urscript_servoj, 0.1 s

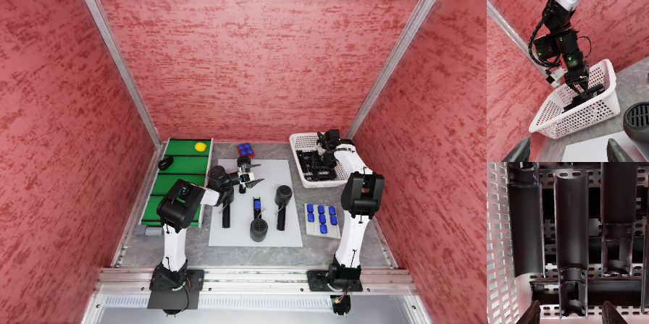R joints -4 126 111 -57 -3 -6, 502 -333 96, 31 2 -95, 5 -100 0, 44. L joints -24 116 54 72 51 30, 382 -18 199, 23 -97 10, -75 -25 -61, 57. Camera -119 57 893, 63 0 -78, 0 -100 1
servoj([-0.0765, 2.1979, 1.9371, -0.9923, -0.0531, -0.1125]) # right
rq_move(131) # right
servoj([-0.4273, 2.0298, 0.9510, 1.2506, 0.8884, 0.5239]) # left
rq_move(96) # left

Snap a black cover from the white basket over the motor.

servoj([-0.0747, 2.1994, 1.9368, -0.9928, -0.0537, -0.1148]) # right
rq_move(127) # right
servoj([-0.4276, 2.0220, 0.9509, 1.2442, 0.8905, 0.5267]) # left
rq_move(97) # left
